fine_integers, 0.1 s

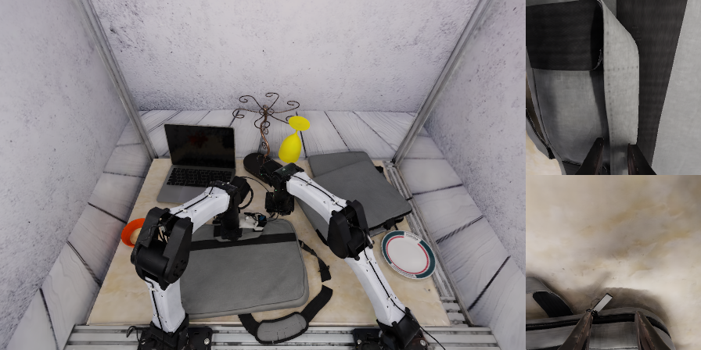R 416 6 50, 10 7 -99, -7 -99 -8, 37. L 310 159 64, 0 -4 -100, -99 -12 0, 19. Camera -128 63 876, 66 0 -75, 0 -100 1
41633,553,4963,-30575,1143,-1424,3699,30998,15858,6393,23294,-20631,479,1859

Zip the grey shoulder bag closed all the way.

42325,1855,4400,-30429,-239,-1867,3703,31015,15881,6414,23290,-20660,472,568
